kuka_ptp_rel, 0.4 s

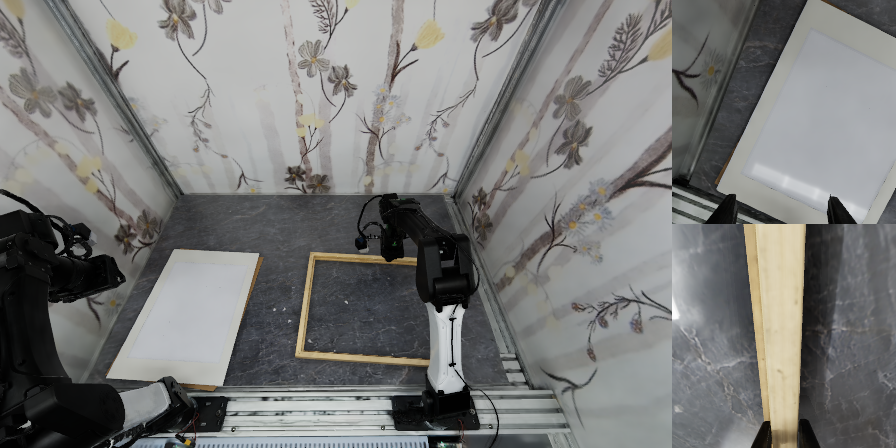R joints 8 129 104 -64 2 -79, 433 -248 27, 0 -3 -100, 100 -7 0, 13. L joints 35 74 84 -79 6 12, 227 449 248, 35 14 -93, 37 -93 0, 50. Camera -60 -60 803, 64 -1 -77, -1 -100 1

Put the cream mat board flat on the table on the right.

R: PTP_REL {A1 0.00, A2 -0.20, A3 0.09, A4 0.19, A5 -0.07, A6 -0.26}
R: GRIP(35.4)
L: GRIP(50.0)
